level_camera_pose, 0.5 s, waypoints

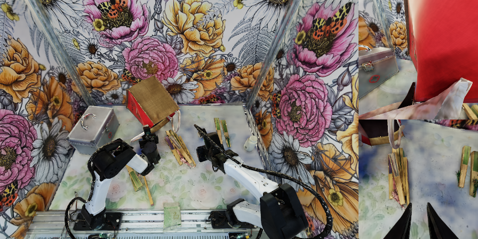R 116 761 437, -23 76 61, 94 2 33, 29. L -194 747 553, -39 -3 92, 92 5 39, 9. Camera 878, 0 76 65, 100 0 0
R529690359477576561594502533029 L451687388461497592592505539009

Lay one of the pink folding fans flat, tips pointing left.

R520692349475575561592500539029 L449685387455496589589500545000
